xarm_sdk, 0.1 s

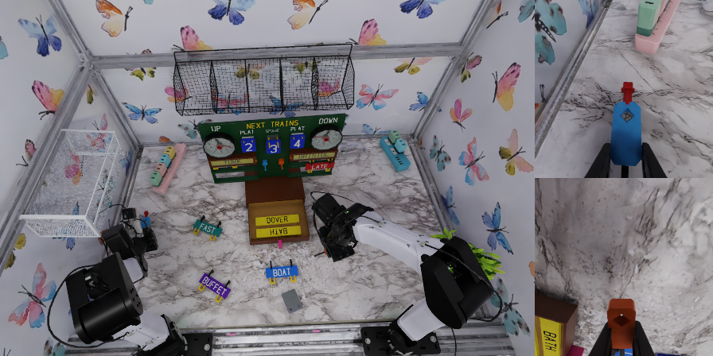R 244 -146 66, 9 5 -99, -94 -32 -10, 19. L 340 443 50, 80 14 -59, 18 -98 1, 25. Camera -89 36 945, 57 0 -82, -3 -100 -2
right.set_servo_cartesian([244.1, -146.2, 65.7, -174.2, 0.9, -71.4])
right.set_gripper_position(171)
left.set_servo_cartesian([340.0, 443.4, 50.5, 179.1, -54.1, 11.0])
left.set_gripper_position(230)

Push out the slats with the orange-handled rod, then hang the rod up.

right.set_servo_cartesian([268.2, -138.2, 85.8, -168.4, -0.8, -72.4])
right.set_gripper_position(66)
left.set_servo_cartesian([357.0, 413.7, 75.5, 179.6, -58.2, 4.5])
left.set_gripper_position(127)
